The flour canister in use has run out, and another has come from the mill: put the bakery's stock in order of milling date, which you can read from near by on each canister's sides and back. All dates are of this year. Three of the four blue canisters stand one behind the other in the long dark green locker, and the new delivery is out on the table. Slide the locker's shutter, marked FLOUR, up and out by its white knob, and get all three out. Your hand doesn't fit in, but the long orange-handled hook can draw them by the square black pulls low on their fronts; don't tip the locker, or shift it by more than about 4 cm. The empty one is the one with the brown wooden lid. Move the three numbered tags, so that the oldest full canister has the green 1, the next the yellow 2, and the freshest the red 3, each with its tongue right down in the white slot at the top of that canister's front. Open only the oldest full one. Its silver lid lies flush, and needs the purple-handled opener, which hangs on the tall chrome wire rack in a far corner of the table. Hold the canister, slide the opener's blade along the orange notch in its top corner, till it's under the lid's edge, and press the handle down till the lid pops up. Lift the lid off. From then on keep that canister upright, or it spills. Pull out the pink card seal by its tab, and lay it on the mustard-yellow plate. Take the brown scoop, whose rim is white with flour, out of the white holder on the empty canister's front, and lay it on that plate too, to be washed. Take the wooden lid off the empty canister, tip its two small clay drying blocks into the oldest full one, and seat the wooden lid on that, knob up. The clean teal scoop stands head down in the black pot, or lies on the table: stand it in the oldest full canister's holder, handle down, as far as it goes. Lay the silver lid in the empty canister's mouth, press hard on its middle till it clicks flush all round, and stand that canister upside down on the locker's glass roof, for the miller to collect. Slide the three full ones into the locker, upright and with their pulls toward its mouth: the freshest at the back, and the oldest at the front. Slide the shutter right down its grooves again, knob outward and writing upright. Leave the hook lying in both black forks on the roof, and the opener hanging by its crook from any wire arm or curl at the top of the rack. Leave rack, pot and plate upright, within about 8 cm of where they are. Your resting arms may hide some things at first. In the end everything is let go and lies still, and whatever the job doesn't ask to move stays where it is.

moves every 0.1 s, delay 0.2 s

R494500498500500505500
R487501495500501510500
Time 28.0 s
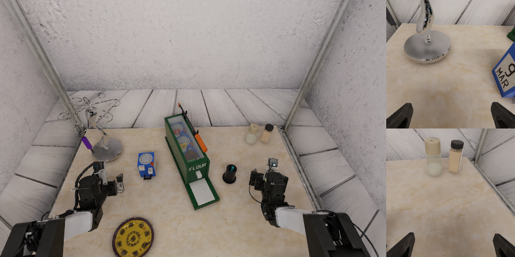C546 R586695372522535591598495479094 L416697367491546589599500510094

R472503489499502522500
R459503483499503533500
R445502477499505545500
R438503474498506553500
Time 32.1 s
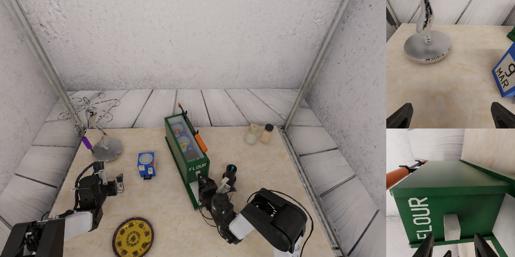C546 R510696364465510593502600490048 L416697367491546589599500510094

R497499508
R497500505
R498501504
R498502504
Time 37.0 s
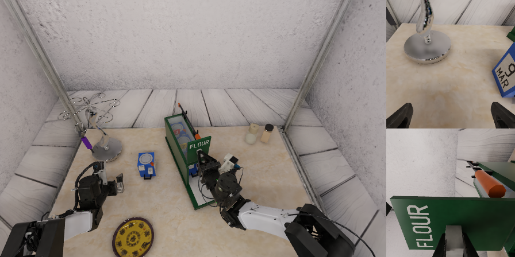C546 R508658368464491593495600508018 L416697367491546589599500510094

hold
hold
hold
hold
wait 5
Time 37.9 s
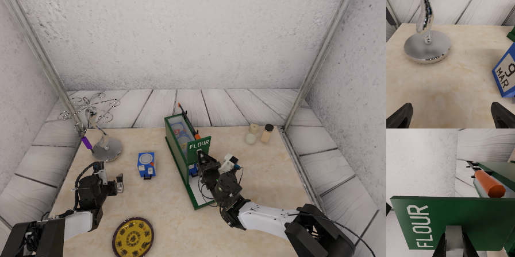C546 R509659368464492593496600507018 L416697367491546589599500510094

hold
R500497500499500500490
R501495499497500498490
R503491493495500497490
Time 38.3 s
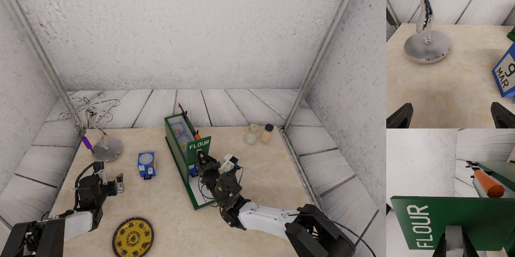C546 R508659368464492593495600507018 L416697367491546589599500510094

R506489487494501496490
R520500474489504494490
R532513464485506492490
R553549459469511485490
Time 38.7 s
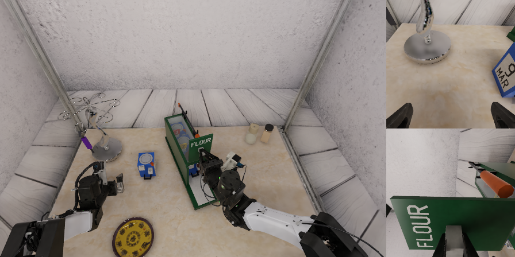C546 R511652365465495593496600504018 L416697367491546589599500510094

R570586459454515477490
R577603461445517474490
R581608458441518473490
R578592457443516479490
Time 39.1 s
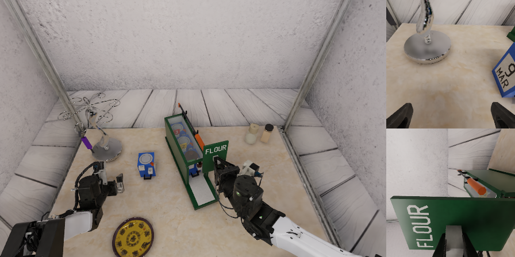C546 R528657353475522594505598479018 L416697367491546589599500510094

R572572457448515487490
R566562456450514495490
R560560454450512500490
R556560456450511505490
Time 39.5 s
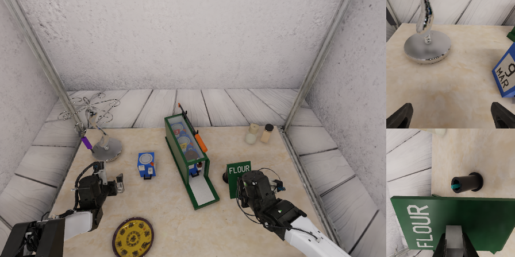C546 R553676346500565576511575435018 L416697367491546589599500510094

R552558458450511509490
R551554460452511511490
R550549462454511513490
R542544469462509510490
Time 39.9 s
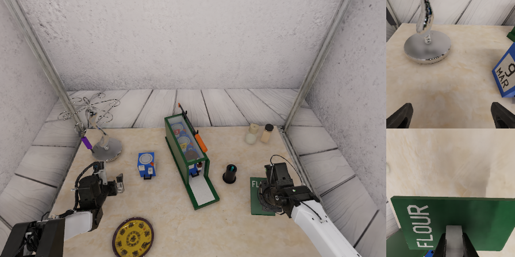C546 R575689340508592539490540409018 L416697367491546589599500510094

R534539476470507508490
R520533483480503505490
R513529489488502503490
R506528493492500502490
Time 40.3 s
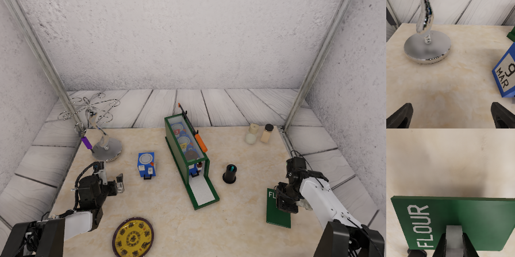C546 R589700338506599510475511404018 L416697367491546589599500510094

R504529495494500502490
R501533493494499502490
R499535491495499502490
R497531487493499502490
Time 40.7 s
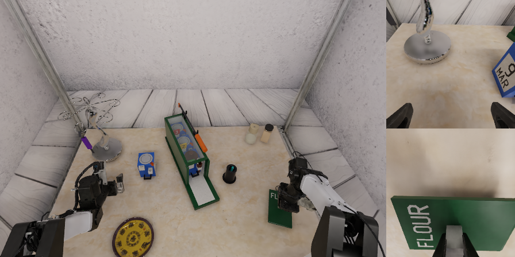C546 R592705340506599510473511404018 L416697367491546589599500510094

R497527484492499502490
R497521484492499502490
R496518482492499502490
R496516482491499502490
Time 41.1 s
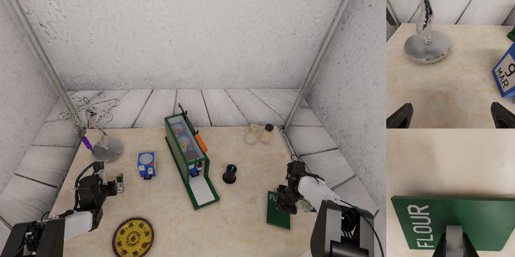C546 R592710341506599511473512404018 L416697367491546589599500510094

R496516482491499502490
R496515482492499502490
R496516482491499502490
R496515482492499502490
R496514482492499502490
R496514482492499502490
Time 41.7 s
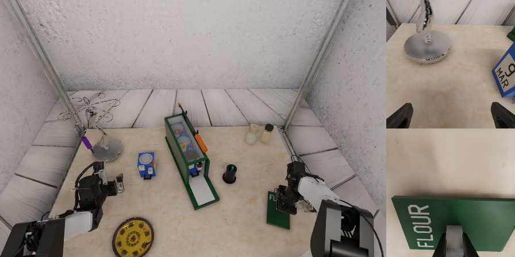C546 R593710341506599511473512405018 L416697367491546589599500510094

R496513483491499502528
R496512483491499502528
R496510485491499502522
R498503490494499501500
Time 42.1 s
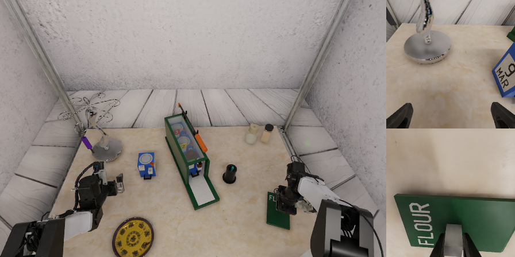C546 R592712340505600508473509404044 L416697367491546589599500510094

R499500493495499501500
R499499494495499501500
R500498495496499501500
R500496497496499500500
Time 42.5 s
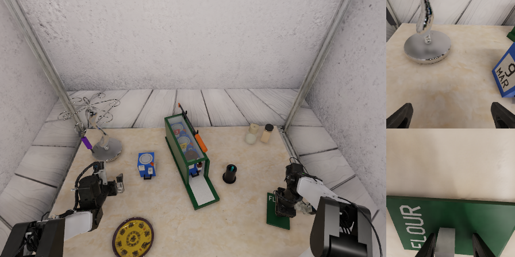C546 R592713339505600507473508404044 L416697367491546589599500510094

R500493498497499500500
R500491498496499500500
R498477491494499501500
R495464484491499502500
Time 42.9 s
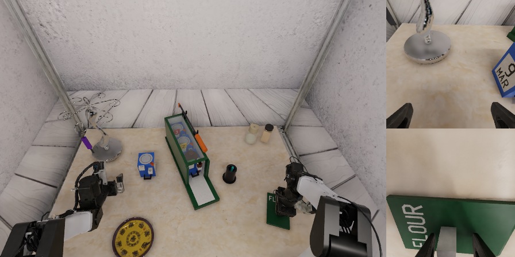C546 R592712340505600507474508404044 L416697367491546589599500510094

R484454493496488497500
R473448503502477491500
R458450521510463484500
R452453535516455480500
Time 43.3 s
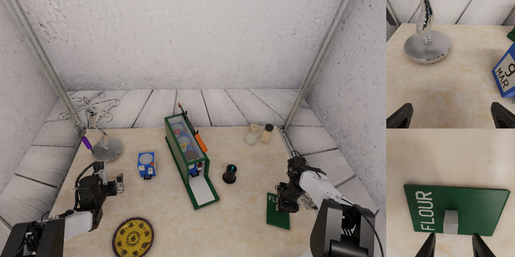C546 R589701341507599508482509402044 L416697367491546589599500510094

R450457540518452478500
R450458544519451477500
R448455546521451477500
R447453548522450477500
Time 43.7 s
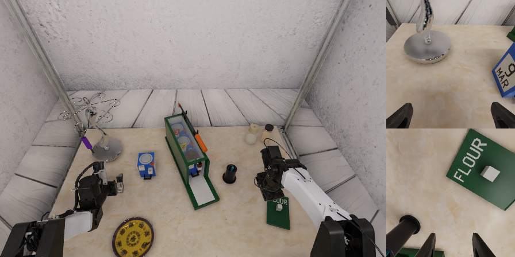C546 R570690350513595530534524409044 L416697367491546589599500510094

R445452550523449477500
R443453551523448476500
R439454551524447476500
R436455550524447476500
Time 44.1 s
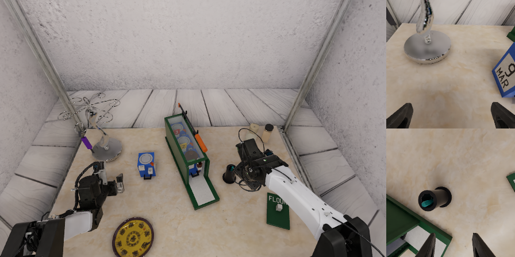C546 R552678361506583556578531446044 L416697367491546589599500510094

R434454549524446477500
R431452548525446477500
R433455543524447479500
R435459536522448481500
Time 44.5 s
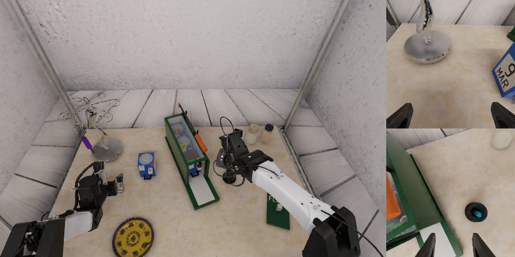C546 R534667375488570571598518499044 L416697367491546589599500510094

R452470525514465489500
R467479517508482498500
R479486508504492502500
R486491504502496503500
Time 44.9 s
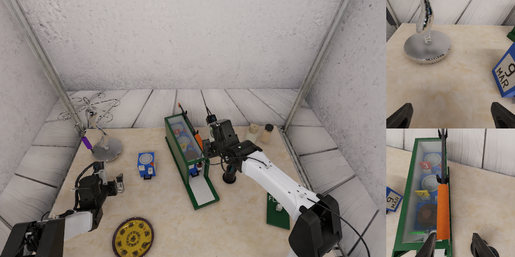C546 R521660384470562572593502537044 L416697367491546589599500510094

R489492503502497502500
R490492503502497502500
R490492502502497502500
R490493502502497502500
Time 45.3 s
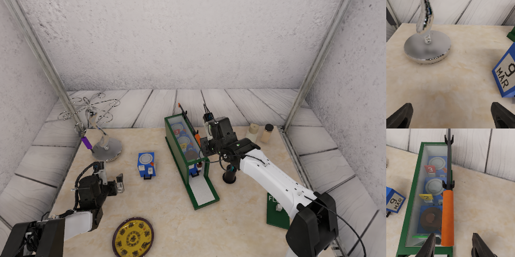C546 R520659385469562573593502538044 L416697367491546589599500510094

R492494502502498502500
R495496501
R497497502
R498497502
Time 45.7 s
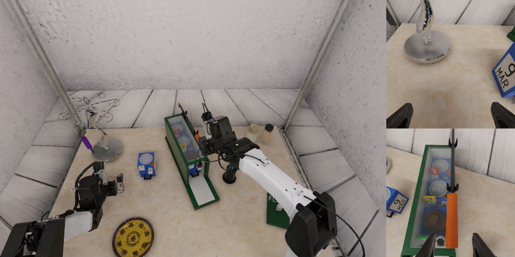C546 R518658385467561572592503540044 L416697367491546589599500510094

R499497502
hold
hold
hold
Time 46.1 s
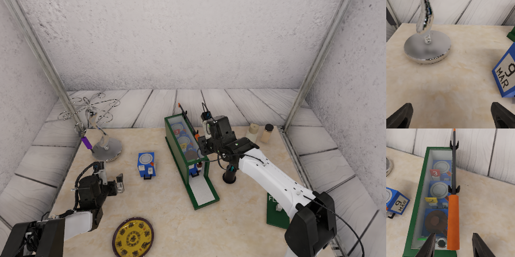C546 R517657385466560573592503540044 L416697367491546589599500510094

hold
R500503503
R499506505
R496513511
R495518516
R495519517500501500500
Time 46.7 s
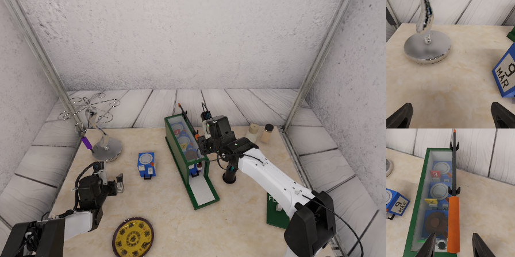C546 R516659386466559573592503540044 L416697367491546589599500510094

R497518516
R499514513
R500511511
R500512509
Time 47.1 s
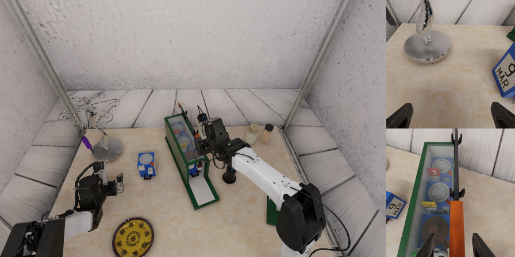C546 R514665391466560572592503540044 L416697367491546589599500510094

R500514508
R501518505
R503521502497501498500
R505518500497501498500
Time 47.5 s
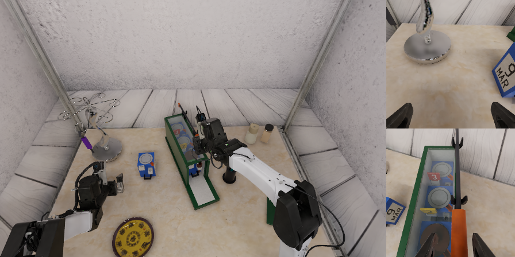C546 R512667393466558574592504540044 L416697367491546589599500510094

R506516499497501498500
R506514498497501498500
R505513498497501498500
R506513498497501498500
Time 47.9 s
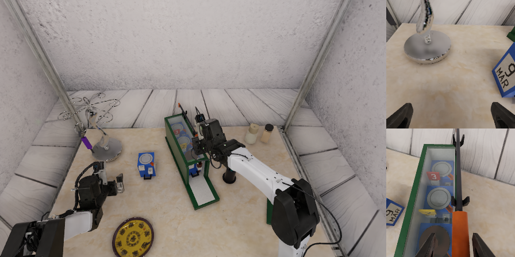C546 R512668394466558573592504540044 L416697367491546589599500510094

R506513498497501498500
R505512498497501498500
R504509498
R503505499
R503503499
R502501499
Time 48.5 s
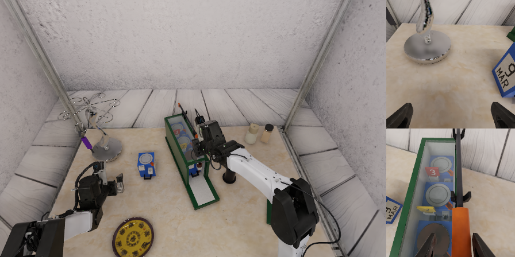C546 R512671393466560572592503540044 L416697367491546589599500510094

hold
hold
R501500499500500500460
R501500499500500500460
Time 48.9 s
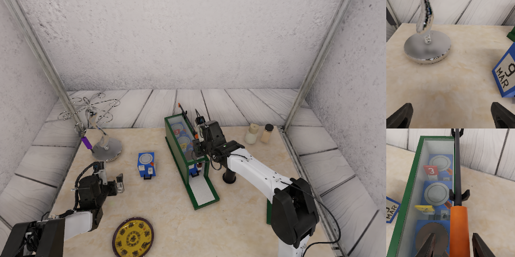C546 R513671393467561572592503540044 L416697367491546589599500510094

R500500499500500500476
R498499499500499501480
R498499499500499501480
R499499499500499500480
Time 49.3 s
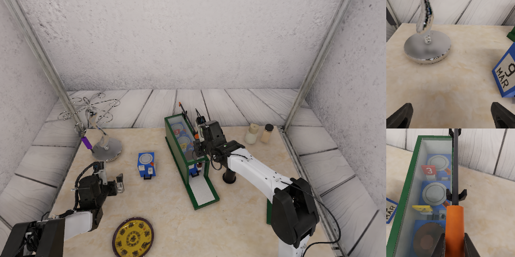C546 R513672394468561573592503539020 L416697367491546589599500510094

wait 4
R500496498
R500492498499500500490
R501485496
R502479494497500499490
R505467488
R507456482
R509450461495504499490
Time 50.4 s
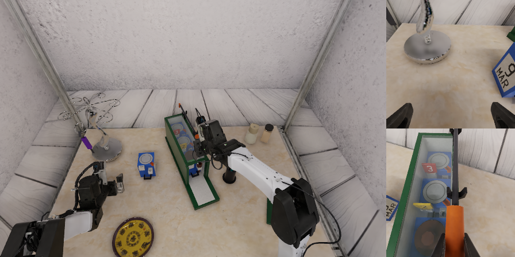C546 R514670392468564570592502540020 L416697367491546589599500510094

R511445440491508499490
R509444421487511499490
R510448410485514498490
R511459408487513499490
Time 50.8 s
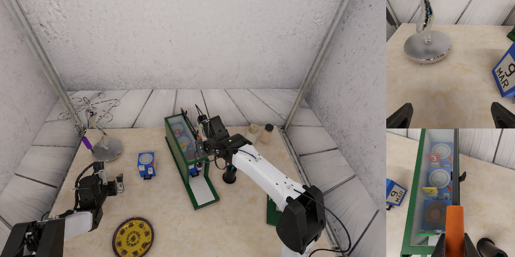C546 R516659378472572564593503536020 L416697367491546589599500510094

R500500500500500500490
R500500500500500500490
R502499529507500502490
R503503517503502500490
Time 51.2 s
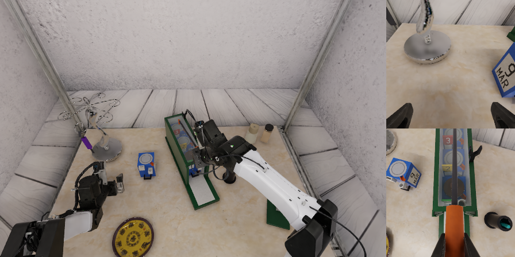C546 R513655369470574560592507537020 L416697367491546589599500510094

R495497508504499501490
R494492507505499502490
R494492507505500502490
R495491507505500501490
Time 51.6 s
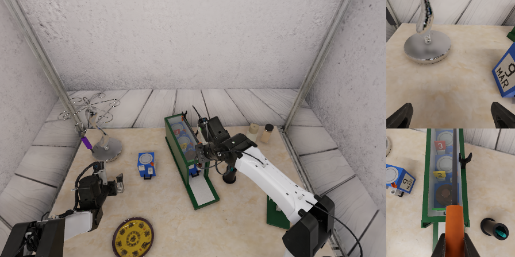C546 R516658372472575560593506536020 L416697367491546589599500510094

R496492506504500501490
R497493505503501501490
R499494504
R500495503
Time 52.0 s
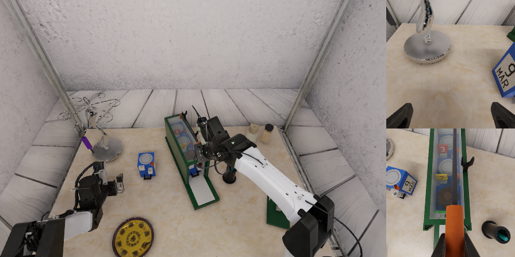C546 R515658373471573561593506536020 L416697367491546589599500510094

R500496503
R500497502
hold
hold
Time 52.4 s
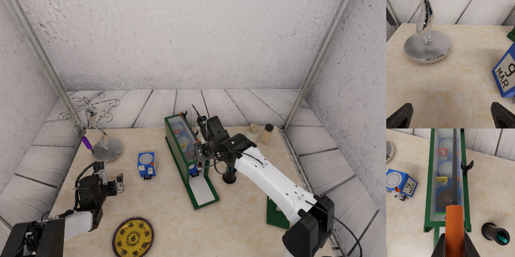C546 R514656373471572563593506536020 L416697367491546589599500510094

hold
hold
R500499497504499501490
R499498494508498502490
R498493487515497504490
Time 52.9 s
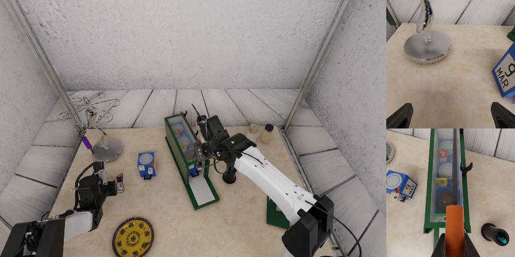C546 R514656374471572563593506536020 L416697367491546589599500510094

R499482481522495507490
R506475468520496506490
R513474460515497505490
R520478450508500501490
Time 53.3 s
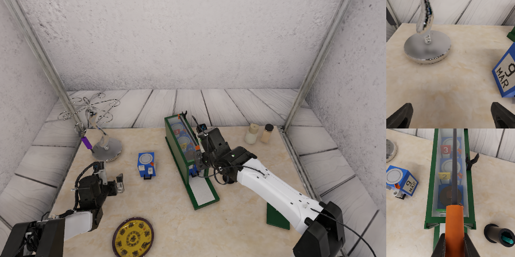C546 R514660366467565569592504540020 L416697367491546589599500510094

R527488442501501498490
R529495439498503497490
R531501438497505497490
R531506438497509497490
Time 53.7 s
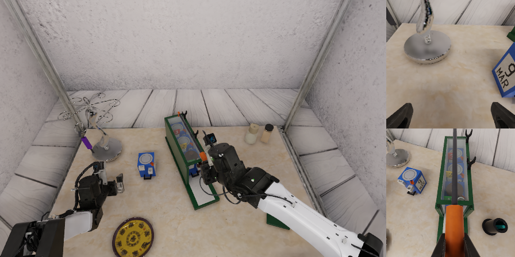C546 R519651350463558573591504542020 L416697367491546589599500510094

R531509439497511497490
R532511441497514497490
R535513444498517497490
R536514445497518495490
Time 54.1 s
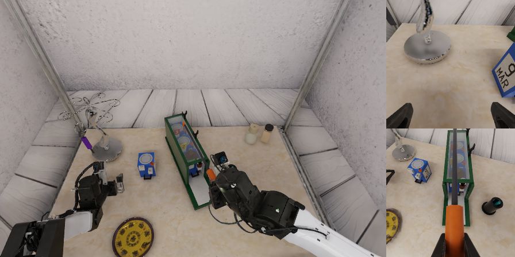C546 R524649330464557574592506540020 L416697367491546589599500510094

R538514447495519494490
R540512449491519492490
R540505452489519492490
R532512457488517494490
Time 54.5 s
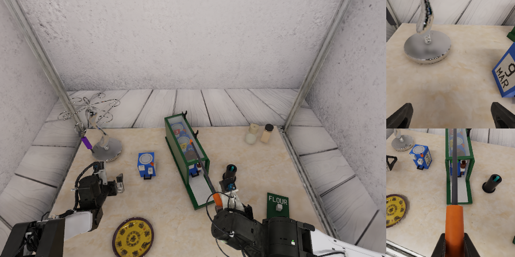C546 R527652310470563572594507533020 L416697367491546589599500510094

R525523461488515495490
R515539477493509497490
R504550489496503499490
R502559498499500499490
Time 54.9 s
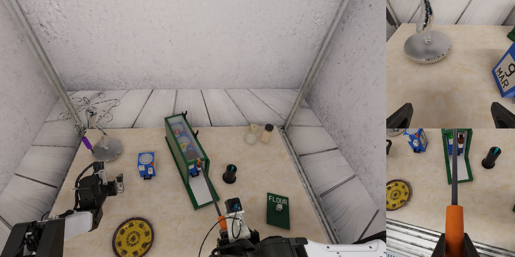C546 R528655296476571566597511524020 L416697367491546589599500510094

R498558500
R500547503501498501490
R503540505
R506529508503496498490
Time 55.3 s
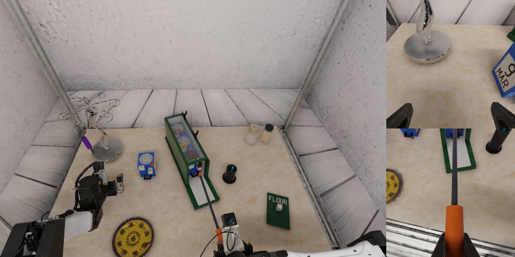C546 R528674295477572565597510523020 L416697367491546589599500510094

R507523511504495497490
R508519514505495496490
R508518516506495496490
R508517517507495496490
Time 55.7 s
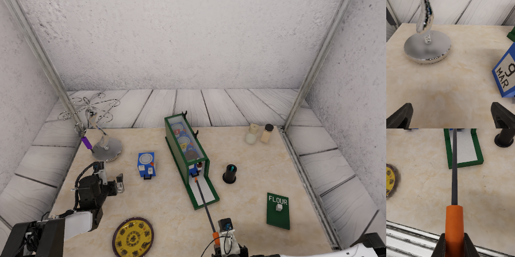C546 R527682297473571565596512526020 L416697367491546589599500510094

R508517518507495495490
R506515518508495496490
R503514518508494497490
R510514515507496496490
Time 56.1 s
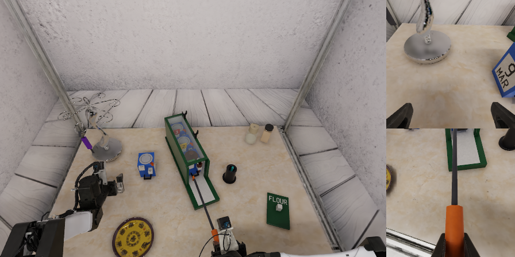C546 R527687301470568567595511530020 L416697367491546589599500510094

R518515512505499493490
R518511508503500493490
R516508506503501493490
R513506504503501494490
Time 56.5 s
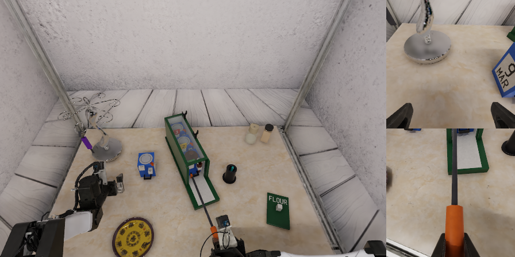C546 R528691304469566568594510533020 L416697367491546589599500510094

R513506503502500495490
R513506503502501495490
R514506504502501494490
R512505503502501495490
